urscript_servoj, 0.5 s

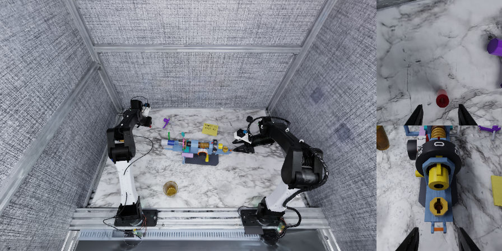R joints -6 100 72 -62 -54 -91, 320 -201 145, 8 79 -60, 100 -9 2, 44. L joints 6 132 107 -35 10 16, 561 332 60, 51 -12 -85, -23 -97 0, 41. Camera -132 55 878, 63 0 -78, 0 -100 0
servoj([-0.1061, 1.7432, 1.2559, -1.0886, -0.9342, -1.5904]) # right
rq_move(138) # right
servoj([0.1040, 2.3119, 1.8641, -0.6079, 0.1695, 0.2815]) # left
rq_move(146) # left

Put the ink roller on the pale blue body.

servoj([-0.1061, 1.7432, 1.2550, -1.0886, -0.9342, -1.5903]) # right
rq_move(137) # right
servoj([0.0877, 2.3906, 1.8719, -0.5608, 0.1391, 0.2504]) # left
rq_move(148) # left
